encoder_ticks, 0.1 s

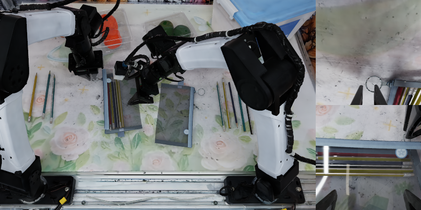R joints 39 122 76 -16 -39 -52, 303 68 39, -9 71 -70, 99 16 4, 90. L joints -16 118 82 -54 0 -25, 362 199 26, 0 0 -100, 15 -99 0, 16. Camera -119 -8 704, 48 -2 -88, 0 -100 2
2487,3435,2909,1866,1608,1457,90,1868,3395,2981,1431,2053,1768,16

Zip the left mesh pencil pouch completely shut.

2483,3470,2882,1904,1618,1462,90,1872,3404,2971,1458,2056,1778,16
